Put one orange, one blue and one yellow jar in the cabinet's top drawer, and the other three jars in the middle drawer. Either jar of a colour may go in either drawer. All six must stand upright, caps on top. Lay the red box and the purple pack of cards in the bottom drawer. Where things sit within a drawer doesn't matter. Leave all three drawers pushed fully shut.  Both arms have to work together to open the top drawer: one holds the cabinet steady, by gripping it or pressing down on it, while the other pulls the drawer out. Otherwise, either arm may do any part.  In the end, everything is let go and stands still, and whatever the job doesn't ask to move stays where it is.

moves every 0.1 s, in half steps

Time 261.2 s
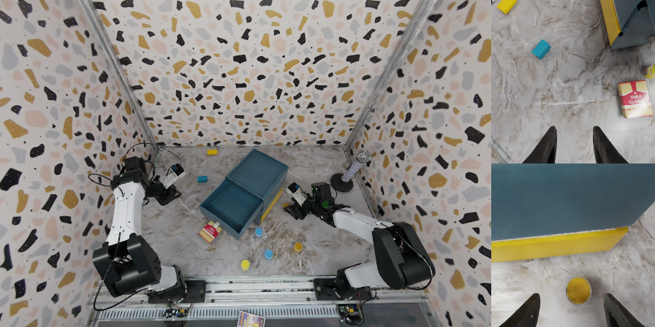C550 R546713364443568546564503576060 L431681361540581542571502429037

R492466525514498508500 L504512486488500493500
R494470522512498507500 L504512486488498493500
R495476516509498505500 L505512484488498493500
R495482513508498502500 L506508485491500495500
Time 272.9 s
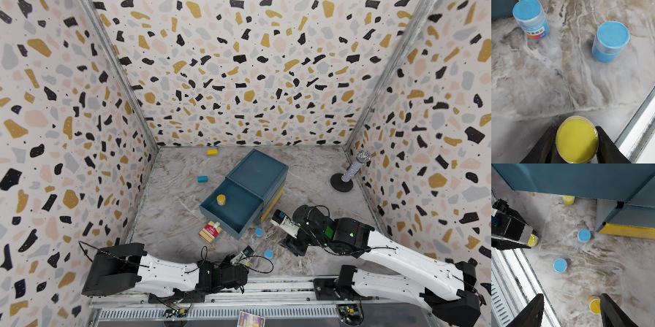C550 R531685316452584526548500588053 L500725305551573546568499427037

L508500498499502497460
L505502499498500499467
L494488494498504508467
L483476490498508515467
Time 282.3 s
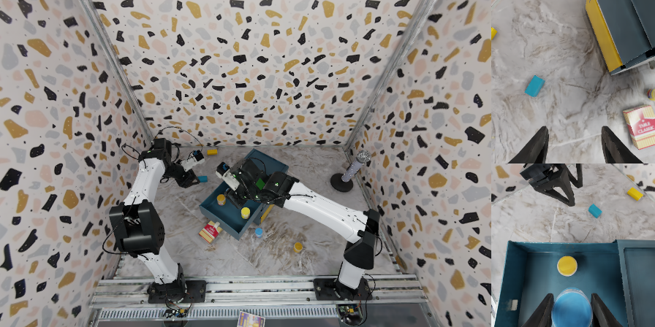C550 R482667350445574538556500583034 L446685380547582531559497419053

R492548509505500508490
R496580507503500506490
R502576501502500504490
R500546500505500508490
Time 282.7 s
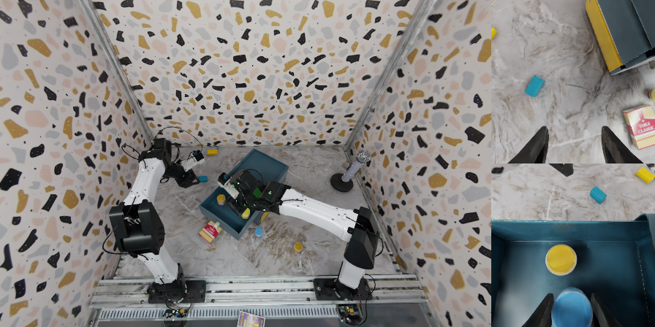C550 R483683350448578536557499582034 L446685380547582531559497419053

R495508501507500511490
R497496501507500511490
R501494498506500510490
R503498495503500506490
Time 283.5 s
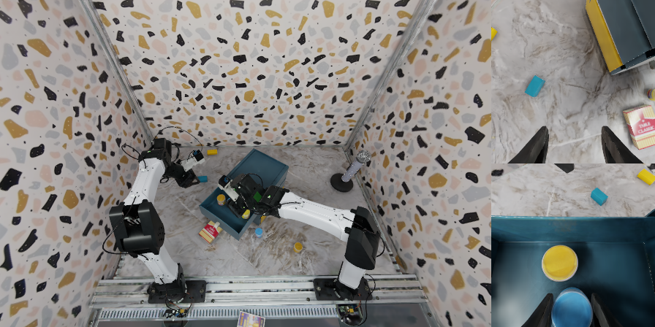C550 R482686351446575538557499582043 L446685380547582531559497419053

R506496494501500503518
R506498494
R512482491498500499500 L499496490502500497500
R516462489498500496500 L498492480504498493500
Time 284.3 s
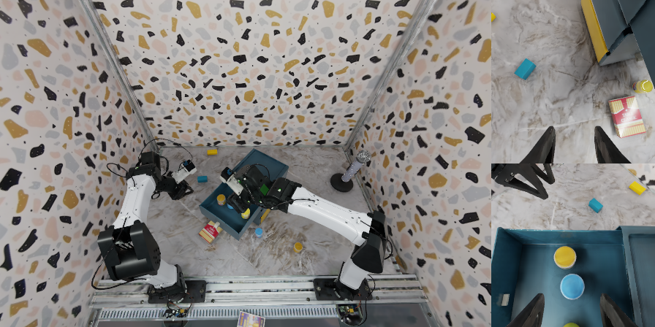C550 R488669347444574537556500583052 L442683364549578539566495425037

R635472401492490486500 L516462370523472476485
R640528397491490483500 L534476376517468475490
R637584397487488479500 L557492387512462475484
R630604400485488477500 L568498396511454477489
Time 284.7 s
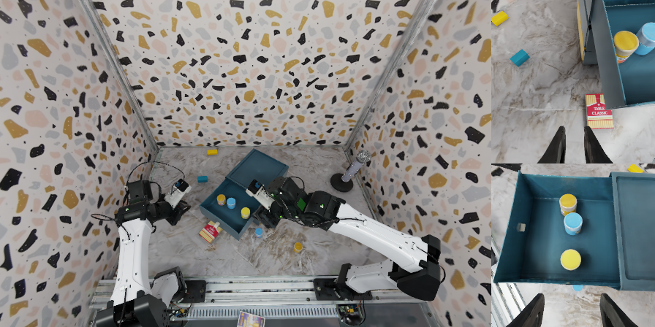C550 R511670331446577533553500585052 L447680343548569555578496437017

R622600407489488480500 L576498410515458479488
R615588410490490482500 L574496421517462482494
R586564432494492487500 L560494445517480487500
R559548451494494490500 L546500465512494491500
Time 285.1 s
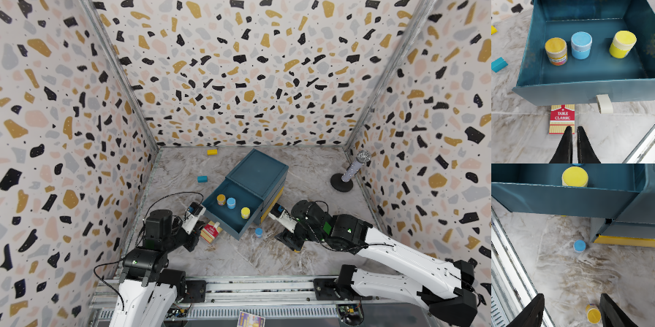C550 R529682319449581530550500586052 L463678326552559562578497438007

R528530472494494490500 L514502496508490495500
R512524484494496490500 L498500511508488498500
R504518489495496492500 L490498517508488498500
R503518490495496492500 L492496514510490499500
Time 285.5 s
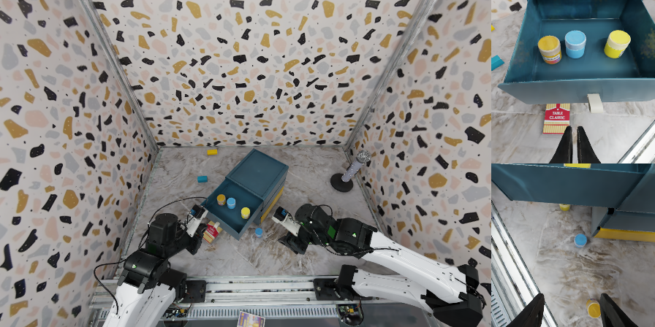C550 R531683318449581529550500587052 L464679325551559563580496440007

R503518490495496492500 L495496513510494499500
R503516490495496492500 L496496511510494499500
R505516491495496492500 L497496510508496498500
R504512493497498494500 L499496506
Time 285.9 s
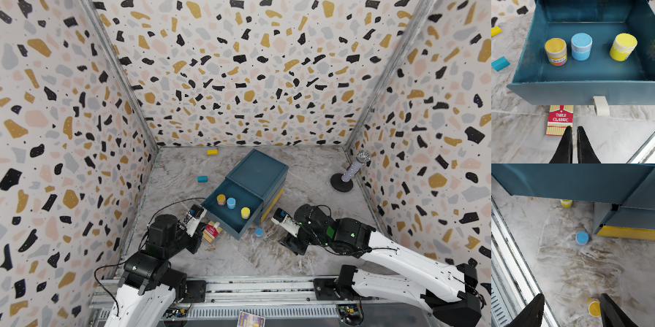C550 R531685317451583527549500587052 L464679326549557566581497442007

R503508495 L500496504
R501504498
hold
hold
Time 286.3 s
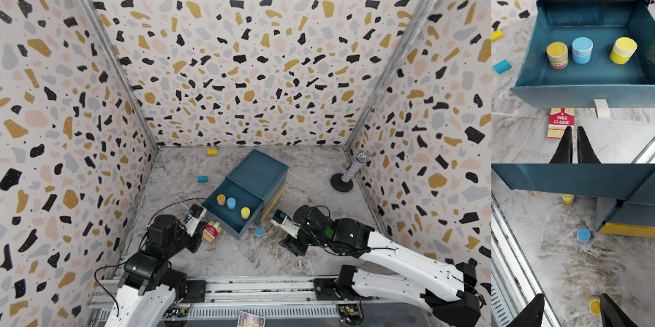C550 R531686316452584526548500588052 L464678326549556567581498442007

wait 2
L509498517500498500500
L516492535503496499500
L529492554504496498500
L533492566
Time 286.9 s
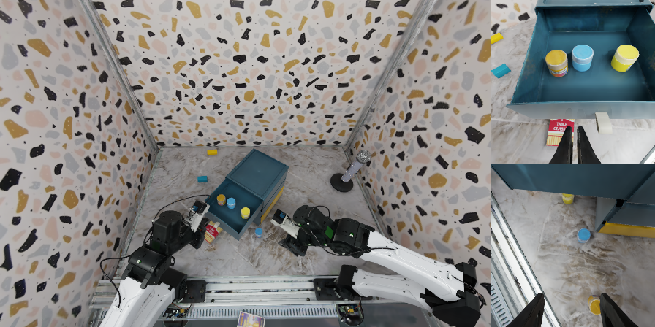C550 R531686316452584526548500588052 L467678331549556567581498442007

L541494575504496498500
L550490581506498497500
L558488587509498496500
L564482593510498494500
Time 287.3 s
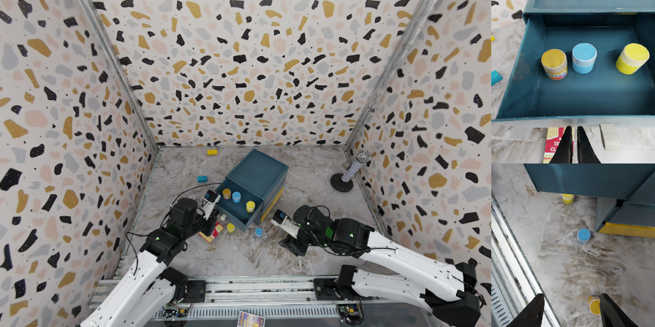C550 R531686316452584526548500588052 L474682341549559564581497441007

L567476600512498495500
L569468603513498494500
L567462600514498492500
L563466590513498494500
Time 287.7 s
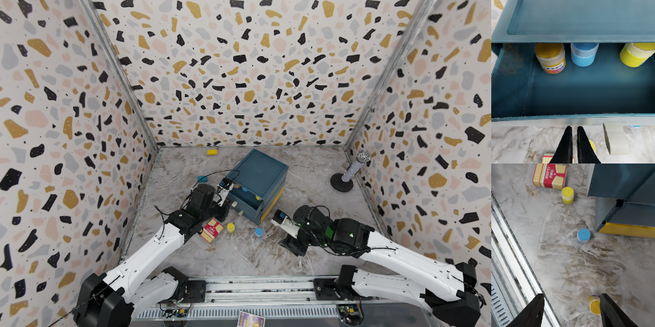C550 R531686316452584526548500588052 L484685355549561562581496441007

L551464572513498494500
L540466558512500495500
L533470547510500494500
L529474542508500495500
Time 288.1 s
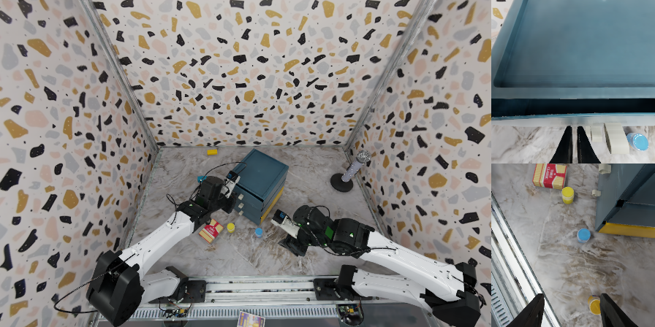C550 R531686316452584526548500588052 L489684362549560563581497441007

L523476532506500497500
L517478522506500497500
L512478514506500497500
L512478512506500497500
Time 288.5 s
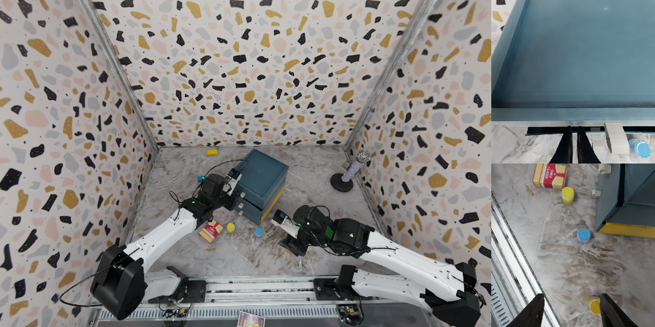C550 R531686316452584526548500588052 L490684364549560564581497441007

L512480512506500497500
L510480511506500497500
L508482510
L507482511
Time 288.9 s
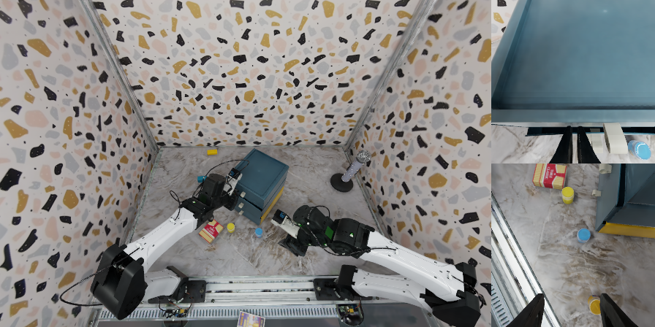C550 R531686316452584526548500588052 L491684364549559564581497441007

L497490489502504501500
L487498467498508503500
L472502421494528515507
L460510379487546527507
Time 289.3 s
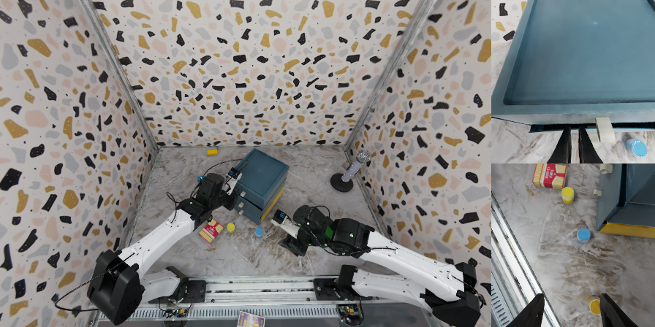C550 R531686316452584526548500588052 L490679361552557564578500437012

L461554373476568544522
L465600389468580558518
L473640412460586565528
L475652420457586565519
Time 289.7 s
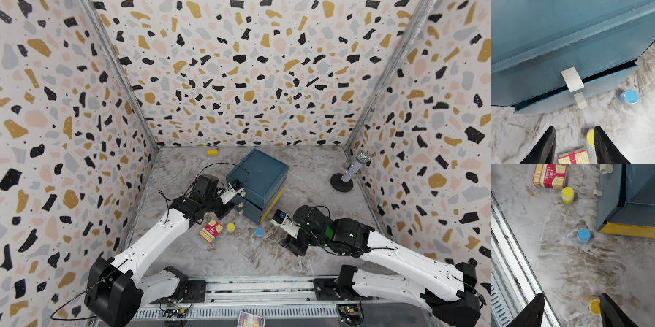C550 R531686316452584526548500588052 L487687352553574541552509415044

L474646422457582561526
L474628426459576555516
L476592437465554540513
L481566445468536527505
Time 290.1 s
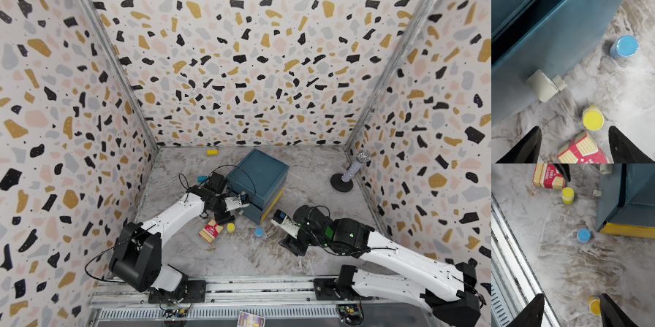C550 R531686316452583526548500588052 L486705348541590514523505403067

L481538449476520516500
L482524452480512511500
L481518454482508510500
L481518454481506509500
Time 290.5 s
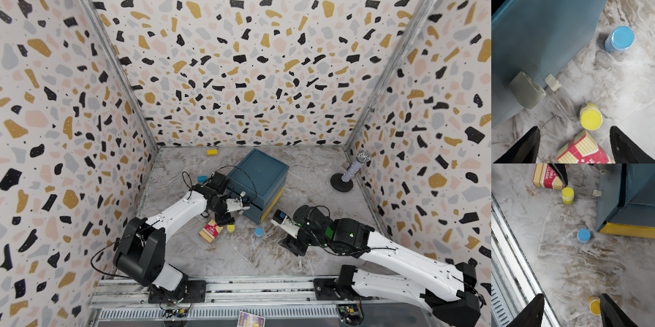C550 R531686316452583526548500588052 L487706348540591511518504402069

L480518456482506508500
L479518457482504508500
L481516461483504509500
L485514466485502505500
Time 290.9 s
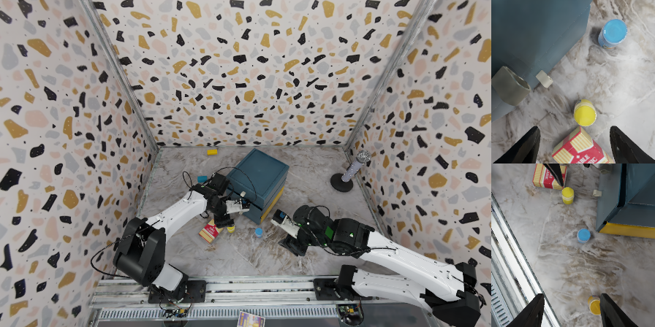C550 R531686316452583526548500588052 L485707345538592507516501401069

L488512472488502505500
L492510482492500502500
L496506486
L501502494
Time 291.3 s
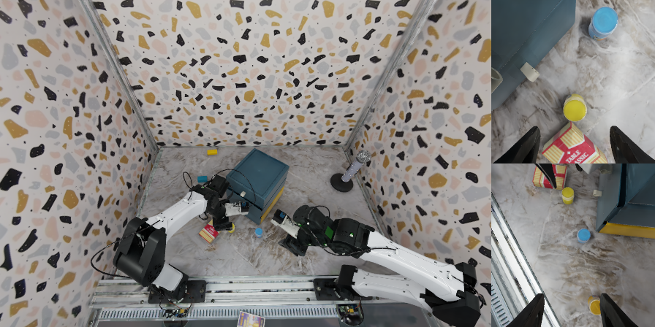C550 R531686316452583526548500588052 L484709342536593503515497401069

hold
L503496502
L501498503
L501498503
L501498503
L502496504
L502496504
L502496504
L502496504
L502496504
L501498503
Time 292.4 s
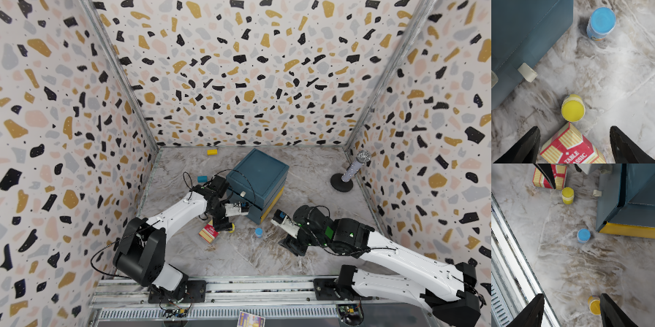C550 R531686316452583526548500588052 L484709342536593502515497401069

L500498504
hold
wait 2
L507518509503500499500
L511538516506500497500
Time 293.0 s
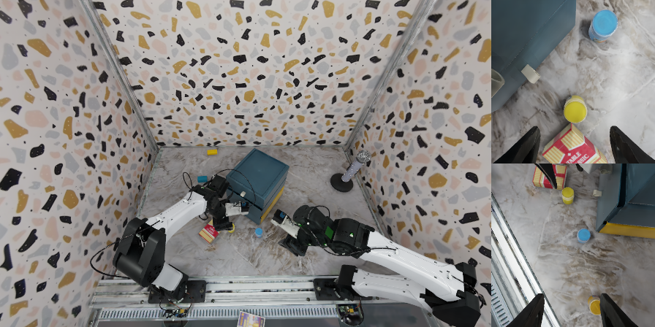C550 R531686316452583526548500588052 L485709343537593504515498401069

L508568514
L504590509
L500588500496500502500
L499574497496500502500
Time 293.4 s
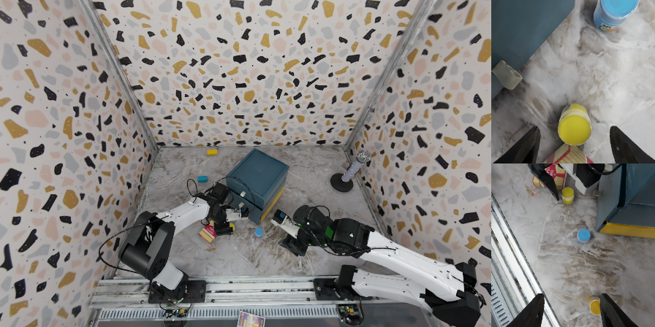C550 R531686316452583526548500588052 L484721342537593503515497401069

L501544503
L501526503
L501516503500500500460
L500514500497500501460
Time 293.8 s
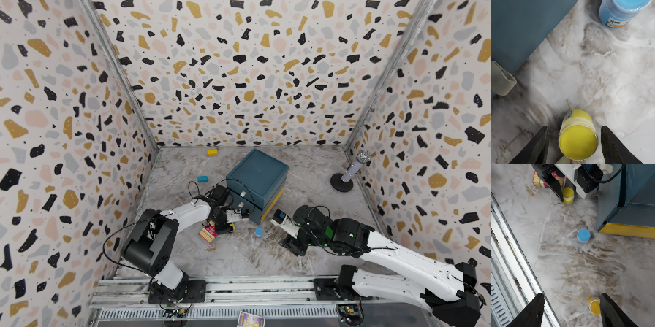C550 R531686316452583526548500588052 L485723343538593505515499401043

L498516496496500502460
L496516495494500503466
L496516495495500504466
L496514495495500504467
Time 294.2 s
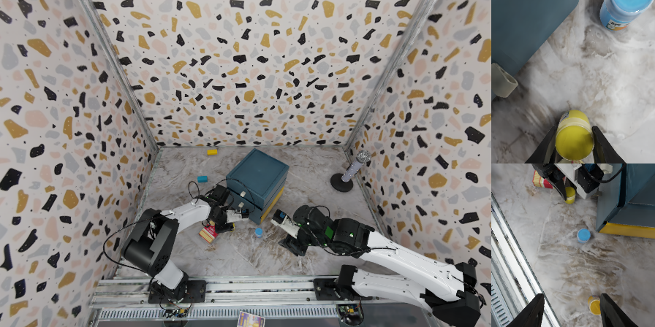C550 R531686316452583526548500588052 L485723343538592505515499401034

L492494486492502505490
L489474480489504507490
R493498519508514507500 L460454486491508507490
R484498539513530513500 L436432499496510502490
R466512566524556526506 L397438521503506499490
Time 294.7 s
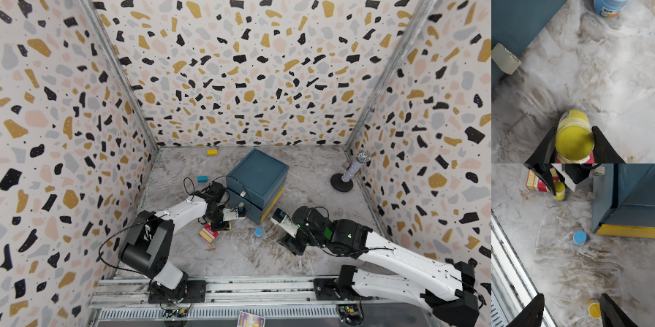C550 R530687319452582532554499584054 L479719343536593502515496401034

R448520585533578538506 L371454533504504498490
R435544594538590546509 L374476553500502500490
R429548602541598552506 L388484571497502501490
R430550596542592548508 L418488596498502499490
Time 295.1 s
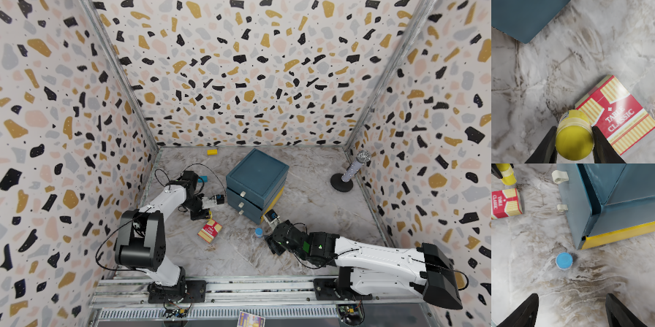C550 R522702329462572558580494560064 L458715355536593506522498402034

R431544585541582545505 L436490604497500498490
R446526561531558534505 L458490580497500498490
R462514538522536522500 L474490552497500498490
R476486525515520518500 L489492515495502497490
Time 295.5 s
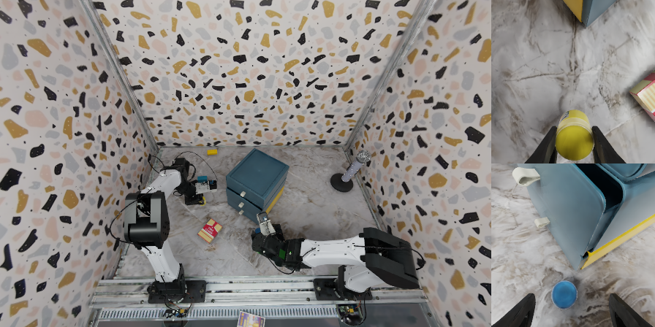C550 R515713337474562574592494538070 L450714371535593509524500403034

R481474517511512516500 L497494498493502496490
R486472512509508512500 L500496493493502496490
R489476510508508510500 L500496493495502497490
R490478508508506507500 L499496495
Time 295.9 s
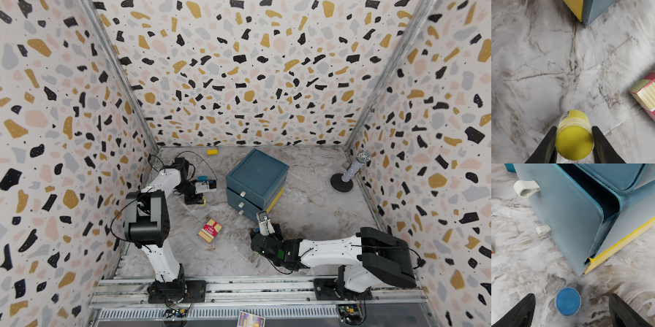C550 R514712338473559576594498535070 L450714370536593508524499403034

R493480508507506504500 L499496495
R493484508505504503500 L499496497
R495490504
R500500500
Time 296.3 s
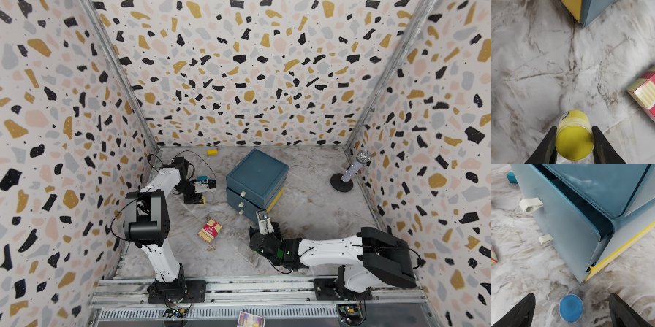C550 R513709339473557578594499533070 L450713370537593507523498403034

hold
R501504498
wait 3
L498510503
L498522508504500500490
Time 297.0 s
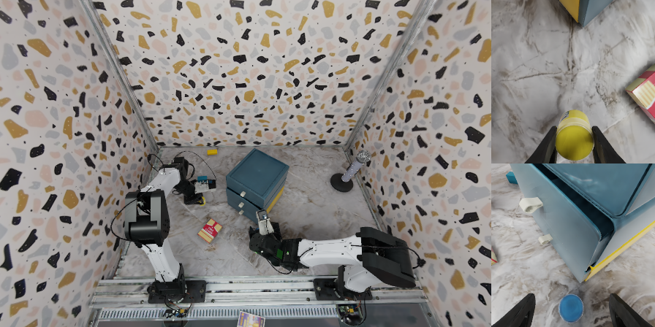C550 R513709339473557578594499533070 L450714370537593506523497403034

L498540508
L500556504
R493516500500500504500 L499558497500500500490
R486532501502500508500 L500550496499500502490
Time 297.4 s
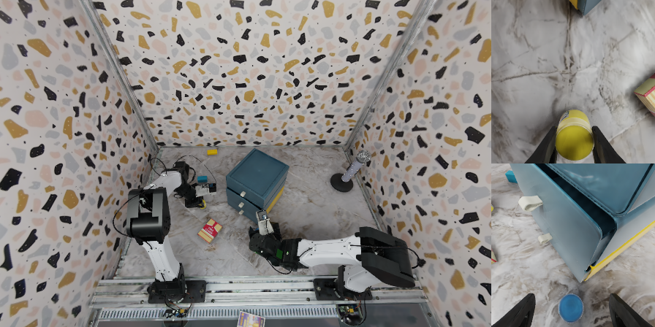C550 R512710339474557578594498533070 L450721369537593505523496403034

R486560501502500508500 L500530500
R493580500502500508500 L500516500
R505580499501500503500 L500510500502500501525
R508566498502500501500 L499510497502500501525
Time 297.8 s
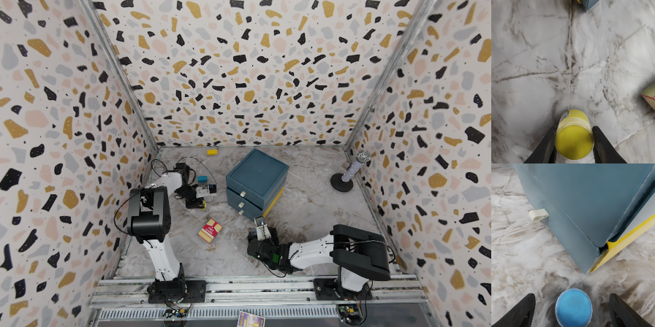C550 R512724339475558577594496533070 L450723370537593505523497403046

R503530499 L500510496500500500523
R499508502502500508500 L500510496
R500496500503500506460 L501496491497500501500
R503498499502500504460 L502480489496500500500
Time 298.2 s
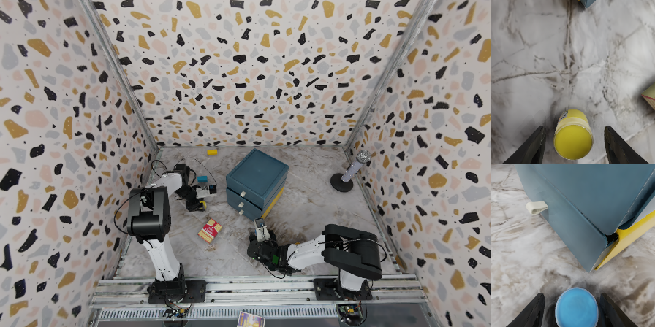C550 R512726339474557578594498533043 L450723369537593505523496403058

R505500499501500503460 L505456491497496498500
R507502500501500503466 L510432499500492496500
R507502500500500500467 L529404506511476485500
R505502499500500500467 L547384507519464476500
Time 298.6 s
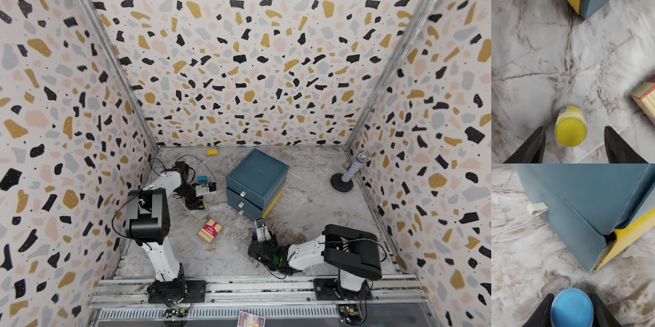C550 R512726339473556578594499533034 L451717369539592508528496404058

R506482494498496492490 L574390492527446462493
R506464490495490485490 L597412478531434451493
R518434462493460484490 L607430468534426446491
R521410436492430486490 L604428480540420444495
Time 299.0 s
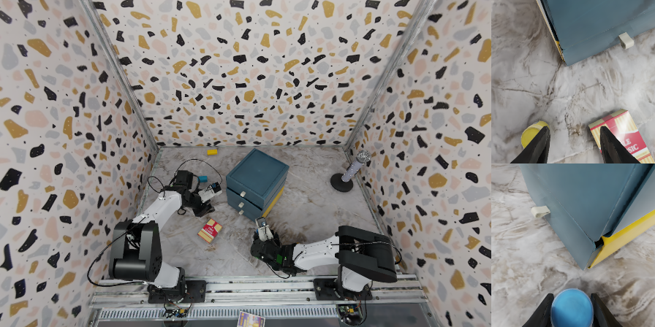C550 R514719336469559575591497541034 L465708358550581530553499415049

R544410405492404490490 L598418495547420444492
R560428387491388488490 L590412502551418444494
R566442392493394489490 L578418502548428449494
R563448400493404491490 L569424501545438452500
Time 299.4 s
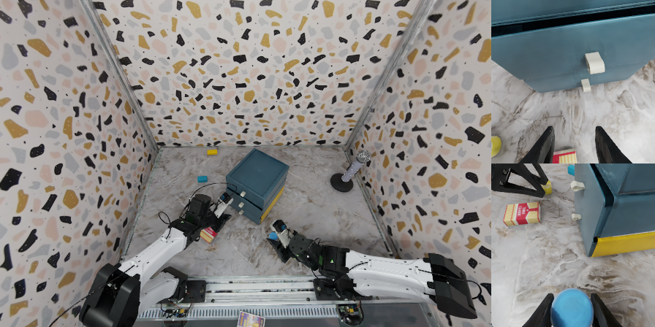C550 R524701323437556555565500576034 L482703349553564555572499431040

R545462431497434494490 L550436506536458463500
R533478456499460495490 L538448506527474474500
R512498472495474492490 L517450519523480481500
R501498479496482495490 L506452522518484485500
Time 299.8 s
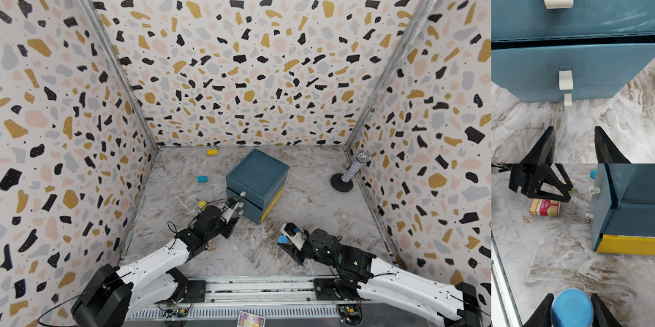C550 R530698318430557544552499585034 L489701346554555563577497437040

R494490487497488501490 L499458521517486487500
R490482489500490504490 L499462518515490490500
R491478492501492505490 L500464516515490490500
R490478494501492505490 L503464515515492490500
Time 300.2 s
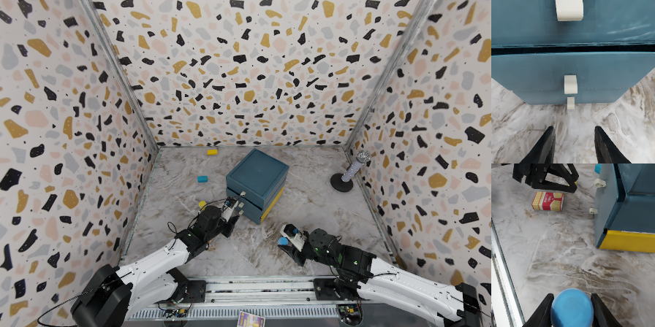C550 R531699317430558541550499587034 L489700347553553566579497439040

R490478497501494505490 L502468513512494491500
R491480499501496505490 L501480510508496495500
R495484501 L500490504
R499492502
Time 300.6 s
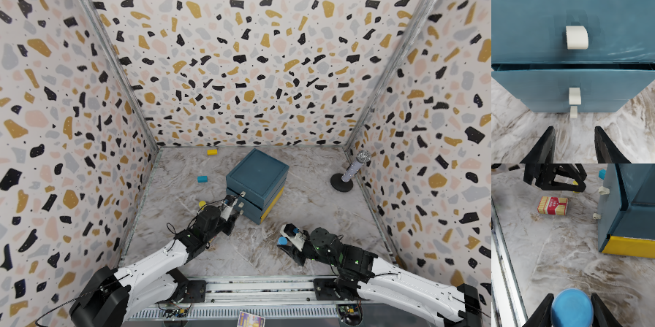C550 R529697316428557539547500588034 L489697349553548570581497441040

hold
hold
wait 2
R500500500500500500507 L512500514501500498500
L523502528505502496500
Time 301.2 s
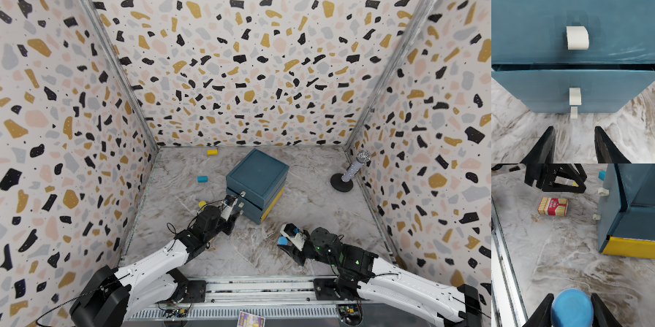C550 R529696316427556539547500588034 L489697349553548570581497441040

L532508540
L539504548505502496500
L536494549505500496500
L534486548506500497500
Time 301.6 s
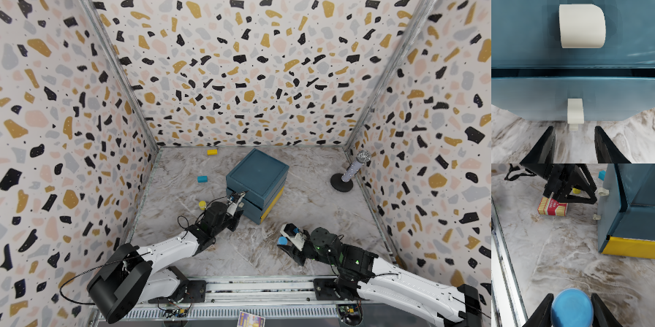C550 R529696316427556539547500588034 L493702355552551569581497441040

L523484532506500497500
L512486519
L508490510504500498495
L507492509504502498495
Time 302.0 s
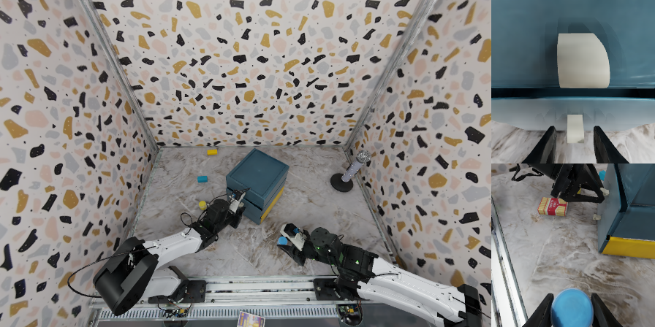C550 R529696316427556539547500588034 L495701357552549570581497441037

L507492509501502498494
L505494508501502498494
L504496505500500500494
L503498502500500500494
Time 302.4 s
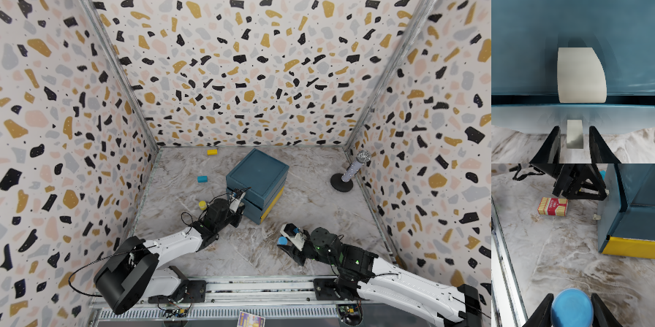C550 R529696316427556539547500588034 L495700358552548570581497441028

L502500501500500500494
L499500502500500500494
L499500502500500500494
L500500500500500500494
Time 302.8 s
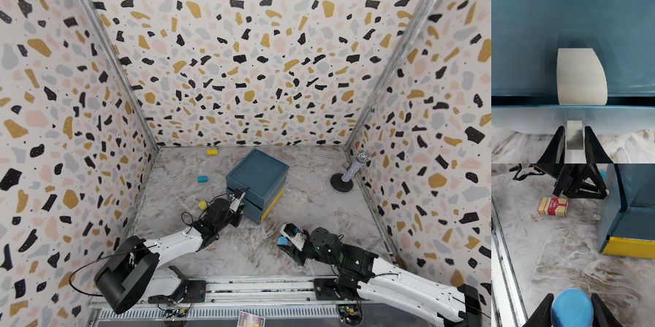C550 R529696316427556539547500588034 L496700358552549570581497441020

L488508481495500504494
L473514463490500508494
L456518441487500511494
L441524426482500515495
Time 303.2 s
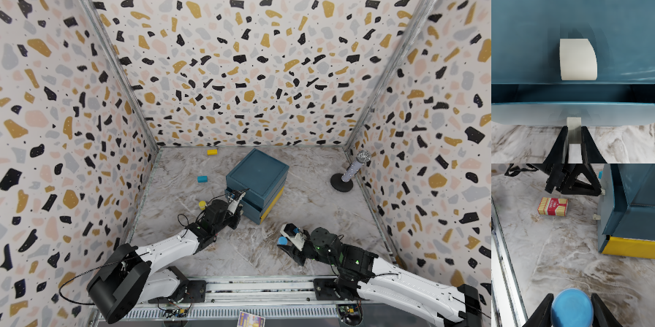C550 R529696316427556539547500588034 L493699354552550569581497441014

L438528420480500514495
L439528422480498514495
L442528424480500514507
L446528426483500513500
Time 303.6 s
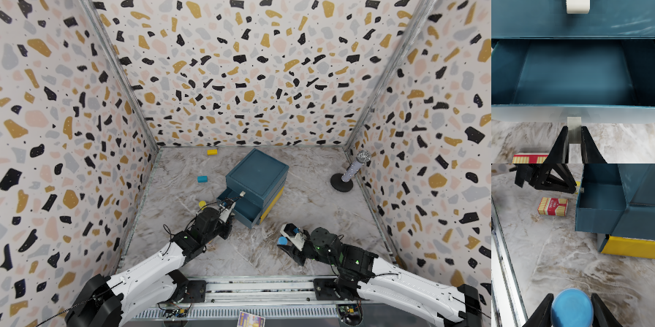C550 R529696316427556539547500588034 L485700343549557566581498442014

L447528429483500513500
L448526430483500513500
L450526431483498513500
L452526432483500513500
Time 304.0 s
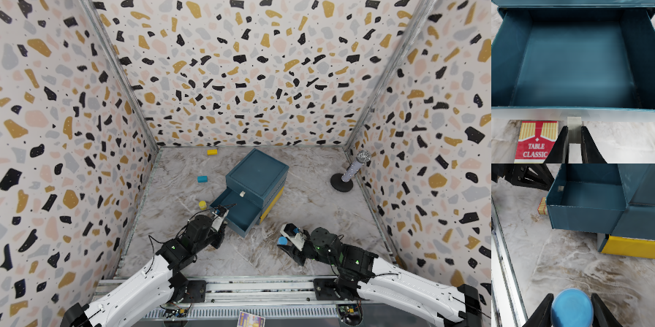C550 R529696316427556539547500588034 L478700334547561564582498442014

L459518439488500509500
L467510446490502506500
L480508463494502503500
L490506478
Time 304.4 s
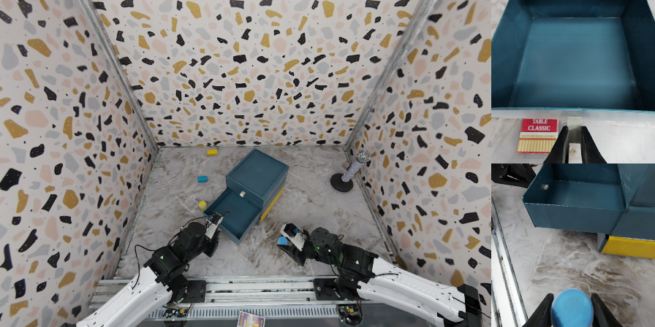C550 R529696316427556539547500588034 L473700328545563563582498443014

L496506486497502501524
L497506489497502501524
L497506489496502502515
L496508491
